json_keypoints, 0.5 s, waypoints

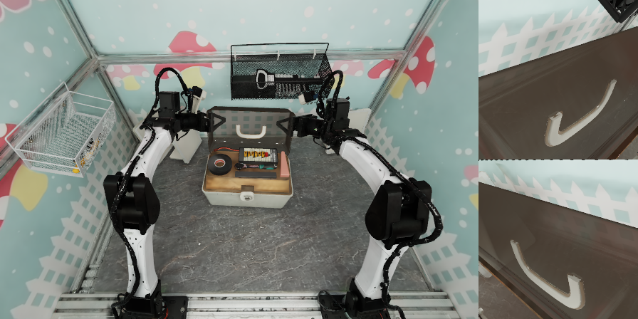R 551 -139 272, 63 70 -34, 59 -71 -38, 90. L 577 135 269, 54 -76 -36, -66 -65 39, 93. Camera -55 44 795, 63 0 -77, -1 -100 0
{"right": {"points": [475.4, -222.5, 312.3, 518.8, -99.4, 292.7, 583.3, -177.7, 250.9]}, "left": {"points": [512.6, 226.3, 312.4, 539.7, 98.4, 290.4, 613.9, 171.2, 247.0]}}

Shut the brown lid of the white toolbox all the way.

{"right": {"points": [444.1, -206.2, 342.0, 481.2, -81.2, 321.5, 545.0, -156.5, 272.9]}, "left": {"points": [475.5, 213.2, 341.0, 496.2, 84.0, 318.9, 568.7, 153.8, 267.7]}}
